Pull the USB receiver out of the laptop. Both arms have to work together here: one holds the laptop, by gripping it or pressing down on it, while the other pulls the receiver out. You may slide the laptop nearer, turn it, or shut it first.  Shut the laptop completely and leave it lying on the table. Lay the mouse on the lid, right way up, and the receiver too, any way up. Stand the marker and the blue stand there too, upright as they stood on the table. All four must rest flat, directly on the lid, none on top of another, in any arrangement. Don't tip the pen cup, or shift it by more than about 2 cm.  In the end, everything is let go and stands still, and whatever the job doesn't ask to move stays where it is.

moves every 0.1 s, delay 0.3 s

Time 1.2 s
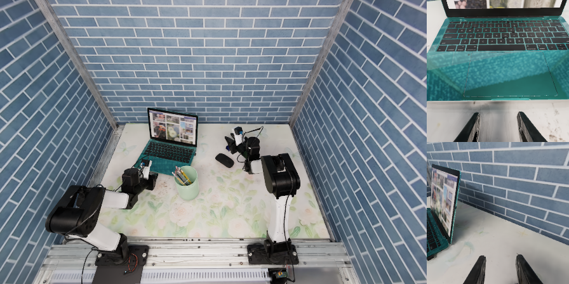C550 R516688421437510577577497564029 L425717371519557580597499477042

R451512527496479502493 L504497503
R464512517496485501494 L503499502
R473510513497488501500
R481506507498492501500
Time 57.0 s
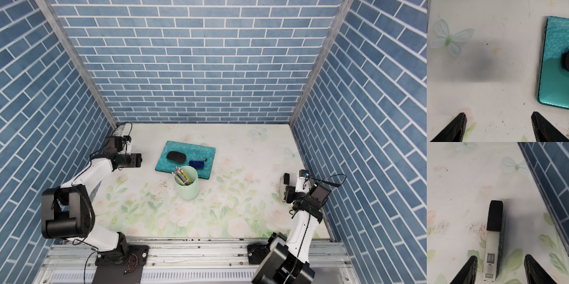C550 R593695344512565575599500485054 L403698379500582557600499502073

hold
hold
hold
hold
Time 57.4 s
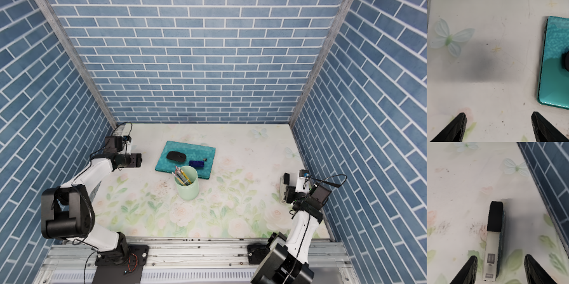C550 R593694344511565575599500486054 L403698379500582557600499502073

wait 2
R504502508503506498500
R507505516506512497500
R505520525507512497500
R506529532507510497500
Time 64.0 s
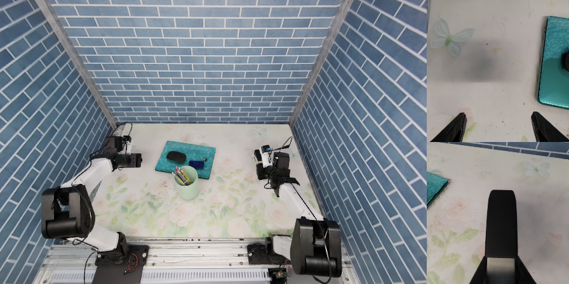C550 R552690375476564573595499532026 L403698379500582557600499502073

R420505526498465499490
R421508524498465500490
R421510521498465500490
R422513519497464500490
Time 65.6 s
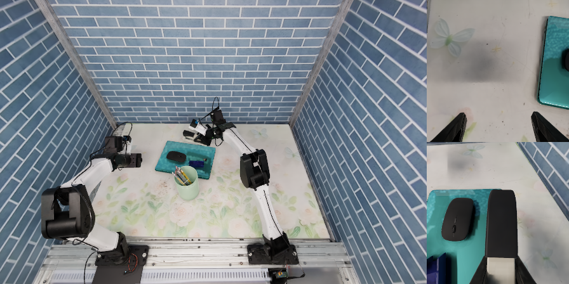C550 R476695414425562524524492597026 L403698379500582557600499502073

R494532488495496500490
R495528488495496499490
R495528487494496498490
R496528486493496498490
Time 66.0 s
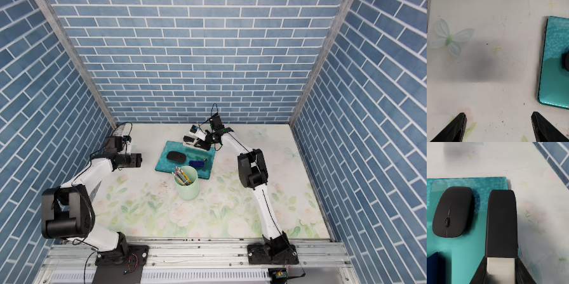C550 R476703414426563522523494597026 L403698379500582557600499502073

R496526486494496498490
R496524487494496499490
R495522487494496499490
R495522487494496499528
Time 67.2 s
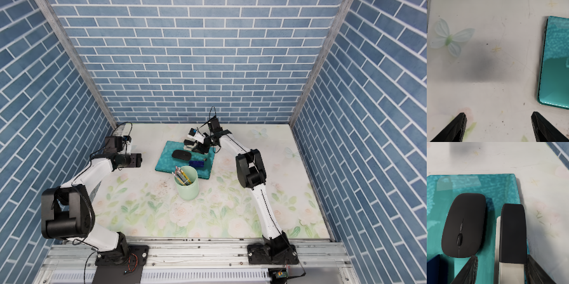C550 R473708411425564517520497598053 L403698379500582557600499502073

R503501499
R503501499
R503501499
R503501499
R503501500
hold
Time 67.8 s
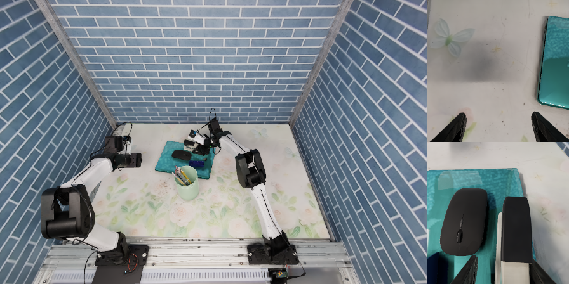C550 R474709410425564516519498598053 L403698379500582557600499502073

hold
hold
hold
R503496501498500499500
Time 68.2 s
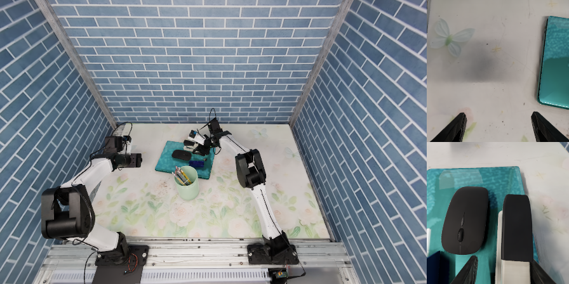C550 R474710410425565516519499598053 L403698379500582557600499502073

R506494502496500498500
R508470504497500498500
R510448506500501500500
R513438510505505501500
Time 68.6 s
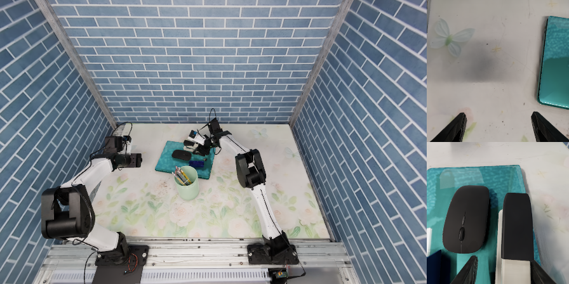C550 R474710409426566514519501598053 L403698379500582557600499502073

R514440512508508502500
R526448495508516501507
R536451482508524501507
R547455465507529499510
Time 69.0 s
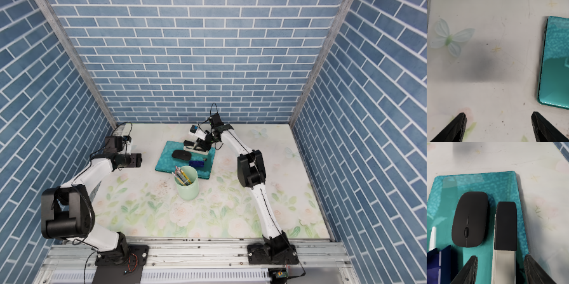C550 R477701411427567514521502598053 L403698379500582557600499502073

R550452468511532500507
R552456467511532500509
R554463466510532500506
R555467466510535501511
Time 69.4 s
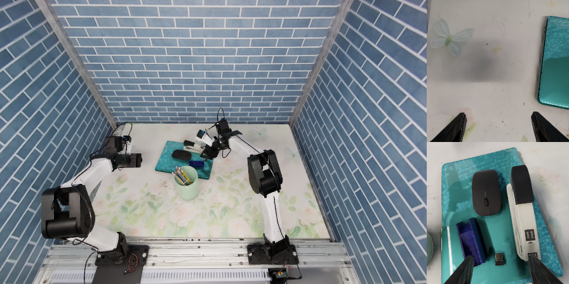C550 R492698393437574524541506591066 L403698379500582557600499502073

R556470464510539502508
R556474460509539502511
R555477458508538502507
R546479467508532503507
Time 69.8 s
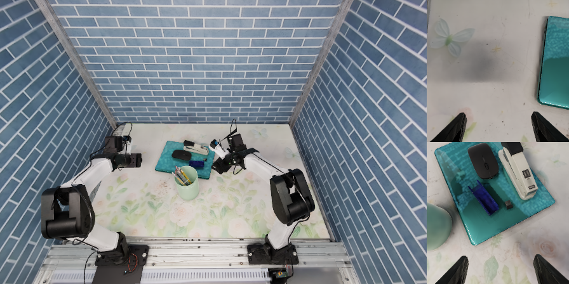C550 R510695373450577540566503575078 L403698379500582557600499502073

R537481473508526503500
R525483483507519502500
R517485488506514502500
R509483498507509503500
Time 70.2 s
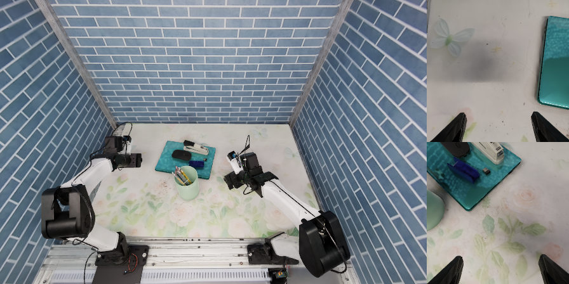C550 R526692357465575556586501552088 L403698379500582557600499502073

R503482503508506503500
R500482506508504503500
R499484507507503502500
R499484507507503502500
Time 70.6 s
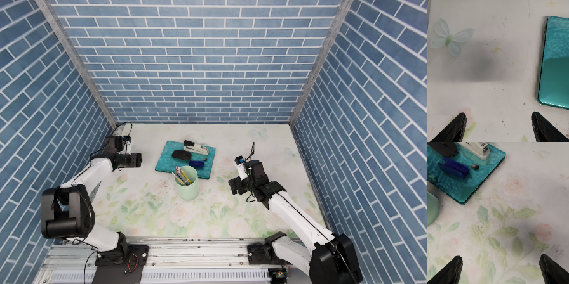C550 R530691353469574560589501545088 L403698379500582557600499502073

R499485507507503502500
R499485507507503502500
R499485507507503502500
R499486507506502502500
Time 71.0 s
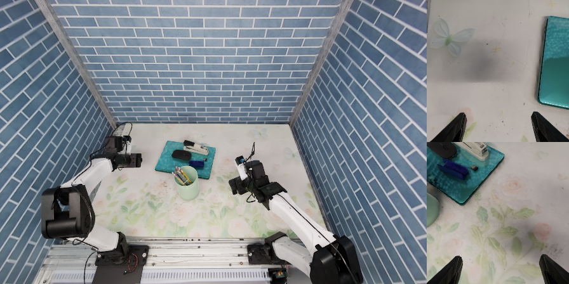C550 R530690353470574560590501544088 L403698379500582557600499502073

R499488507505502502500
R499492506504501502500
R499493505503500502500
R498495503
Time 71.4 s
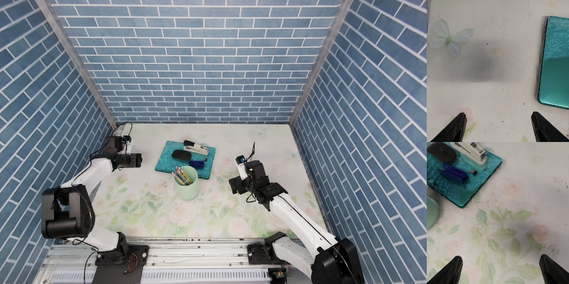C550 R531688353471572563591500542088 L403698379500582557600499502073

R499497502
hold
hold
hold
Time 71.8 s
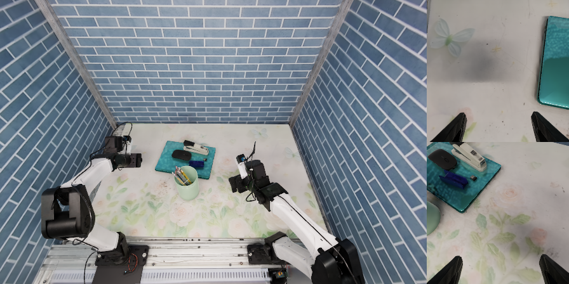C550 R530687355470570565591500542088 L403698379500582557600499502073

hold
hold
hold
hold
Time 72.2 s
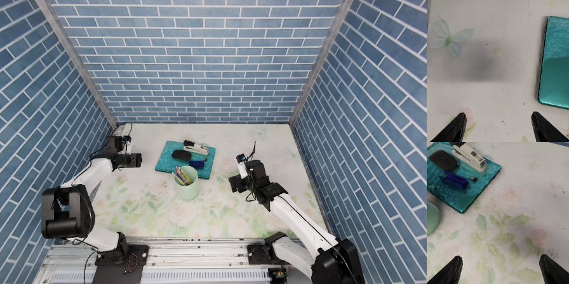C550 R530687355470569565591500542088 L403698379500582557600499502073

hold
hold
hold
hold
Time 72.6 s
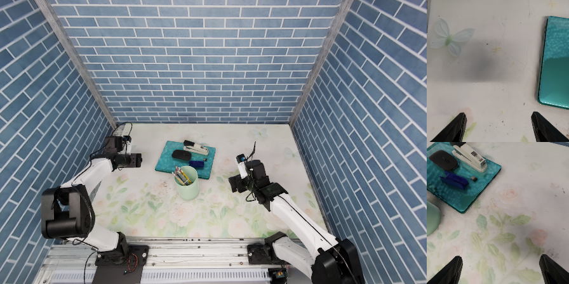C550 R530687355470569565591500542088 L403698379500582557600499502073

hold
hold
hold
hold
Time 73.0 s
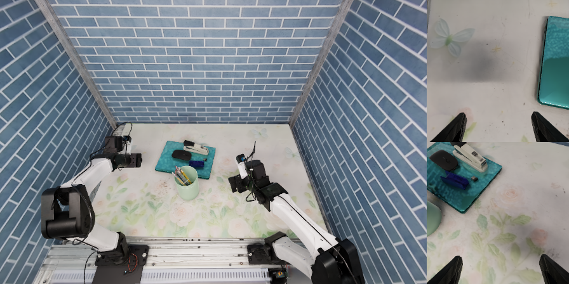C550 R530687355469569565591500542088 L403698379500582557600499502073

done
